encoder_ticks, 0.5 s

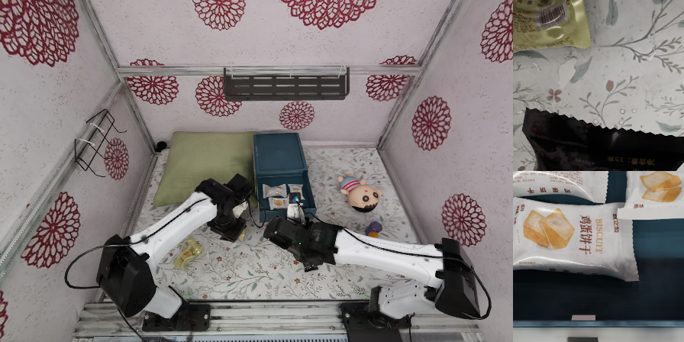R joints 66 83 64 -45 42 54, 234 -51 196, 76 2 -65, 4 -100 1, 41. L joints -37 86 73 -74 2 -9, 211 141 160, 4 -6 -100, -48 -88 3, 40. Camera -128 58 885, 64 0 -77, -1 -100 -1
2798,2990,2773,1541,2529,2659,41,1625,3024,2877,1208,2066,1947,40

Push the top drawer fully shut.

2798,2990,2774,1541,2529,2659,41,1617,3012,2895,1195,2072,1949,38
